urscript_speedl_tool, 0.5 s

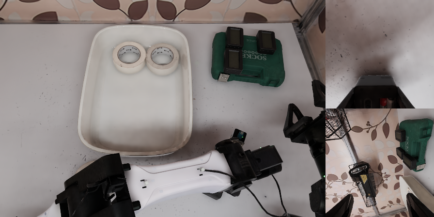R 334 496 296, -2 14 99, -23 96 -14, 77. L 173 699 175, 10 97 24, 90 2 -44, 55. Camera 729, 3 88 47, 100 -4 0

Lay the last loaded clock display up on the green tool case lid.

speedl(in_tool([-0.090, 0.049, -0.028, -0.14, -0.31, -0.04]), a=5) # right
rq_move(42) # right
speedl(in_tool([0.042, -0.057, -0.152, -0.65, 0.29, -0.80]), a=5) # left
rq_move(172) # left
